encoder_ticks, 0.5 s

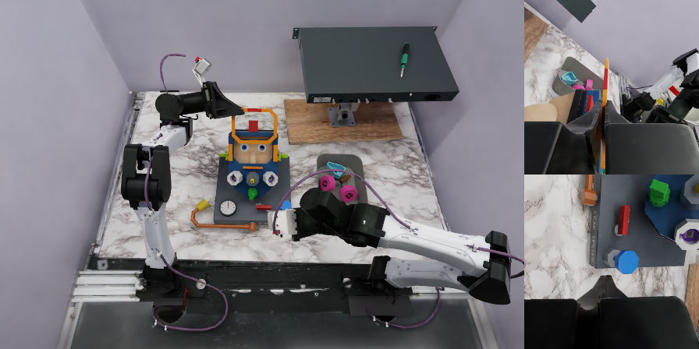R joints 65 60 48 -31 1 -40, 144 -46 166, 31 65 -70, 88 8 46, 0. L joints -4 120 83 79 78 -86, 428 102 295, 9 -99 12, -72 2 70, 5. Camera -164 42 956, 49 -1 -87, -1 -100 1
2791,2731,2594,1691,2060,1594,0,1999,3409,2998,2942,2932,1067,5

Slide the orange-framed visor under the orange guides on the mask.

2783,2732,2601,1715,2054,1590,0,1999,3409,2998,2942,2932,1067,0
